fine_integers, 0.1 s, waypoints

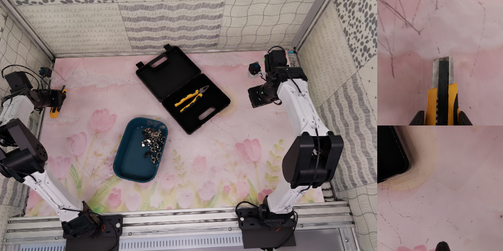R 403 -300 138, 24 7 -97, 25 -97 -1, 0. L 508 484 51, 57 -10 -82, -13 -99 3, 31. Camera -8 -29 924, 38 -2 -92, -5 -100 0
40330,-30012,13783,-30512,-3928,-3846,0,50798,48415,5121,29271,-1698,9244,3107

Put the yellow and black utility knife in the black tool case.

40374,-30050,13837,-30515,-3968,-3909,60,51188,48673,8464,29322,-1920,10106,1588
